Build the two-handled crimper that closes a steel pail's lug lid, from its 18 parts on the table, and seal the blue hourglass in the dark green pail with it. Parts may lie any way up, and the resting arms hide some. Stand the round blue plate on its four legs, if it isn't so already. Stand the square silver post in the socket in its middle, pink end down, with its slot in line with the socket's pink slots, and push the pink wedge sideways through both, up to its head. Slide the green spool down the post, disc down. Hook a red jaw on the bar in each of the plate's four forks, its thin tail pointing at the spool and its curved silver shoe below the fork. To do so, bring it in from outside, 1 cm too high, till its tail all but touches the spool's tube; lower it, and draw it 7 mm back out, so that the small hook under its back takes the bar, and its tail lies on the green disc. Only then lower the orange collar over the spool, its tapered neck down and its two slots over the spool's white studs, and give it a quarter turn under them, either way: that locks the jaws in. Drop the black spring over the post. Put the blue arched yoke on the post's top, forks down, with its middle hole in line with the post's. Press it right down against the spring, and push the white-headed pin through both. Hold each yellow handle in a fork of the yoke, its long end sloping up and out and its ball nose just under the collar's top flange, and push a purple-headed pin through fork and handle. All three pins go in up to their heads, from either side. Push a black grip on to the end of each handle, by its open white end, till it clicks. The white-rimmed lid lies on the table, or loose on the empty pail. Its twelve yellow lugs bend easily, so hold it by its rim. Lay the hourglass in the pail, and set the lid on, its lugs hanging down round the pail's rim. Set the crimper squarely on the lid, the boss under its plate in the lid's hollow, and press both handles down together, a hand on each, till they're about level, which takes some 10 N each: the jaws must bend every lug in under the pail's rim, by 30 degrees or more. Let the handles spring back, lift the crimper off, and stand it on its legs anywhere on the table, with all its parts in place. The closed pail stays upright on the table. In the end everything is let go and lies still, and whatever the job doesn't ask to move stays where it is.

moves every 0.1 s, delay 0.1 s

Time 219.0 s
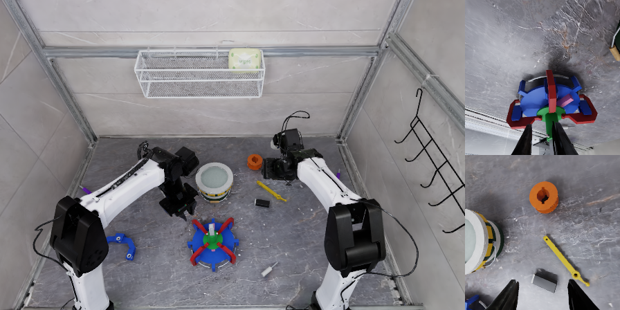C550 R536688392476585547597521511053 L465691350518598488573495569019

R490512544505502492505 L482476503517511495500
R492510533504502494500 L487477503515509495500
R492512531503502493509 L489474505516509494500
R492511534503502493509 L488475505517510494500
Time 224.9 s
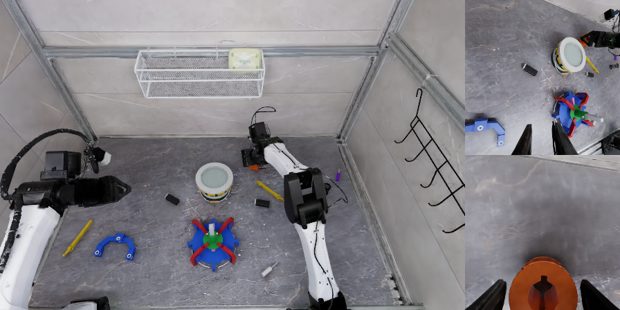C550 R526713427492586550599499517076 L424661356541574554589455493019

hold
hold
R500500500500500500495
R500500500500500500495
R500500500500500500495
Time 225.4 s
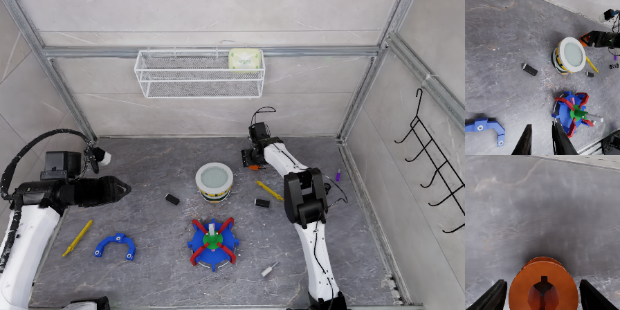C550 R526713427492586550599499517073 L424661355541574554589455493019

R500500500500500500495
R500500500500500500495
R500500500500500500495
R500500500500500500495
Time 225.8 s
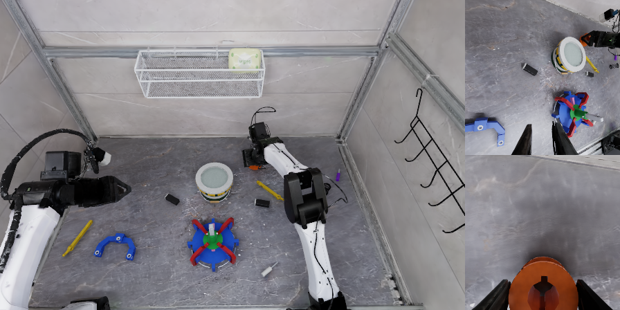C550 R526713427492586550599499517066 L424661355541574554589455493019

R500500500500500500495
R500500500500500500495
R500500500500500500495
R500500500500500500495
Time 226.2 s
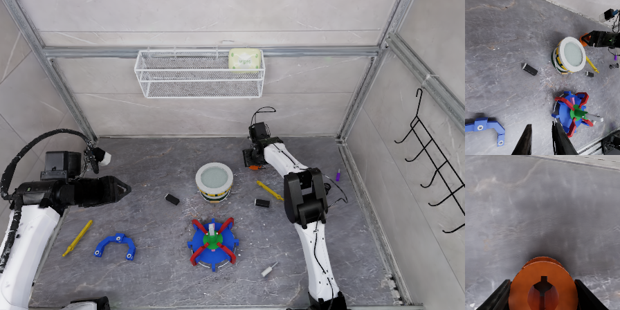C550 R526713427492586550599499517062 L424661355541574554589455493019

R500500500500500500495
R500500500500500500507
hold
hold
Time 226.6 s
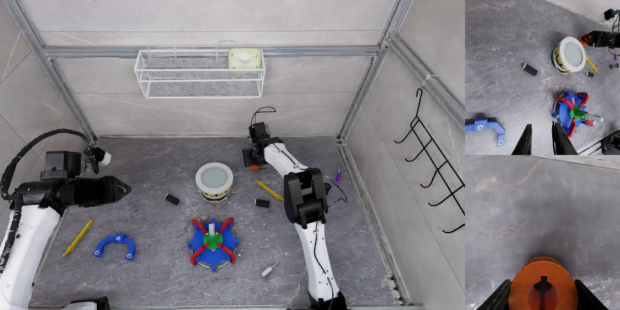C550 R526713427492586550599499517062 L424661355541574554589455493019

hold
R498484497500498500490
R496468493500497500490
R491462481500491500490
R486457472502486501490
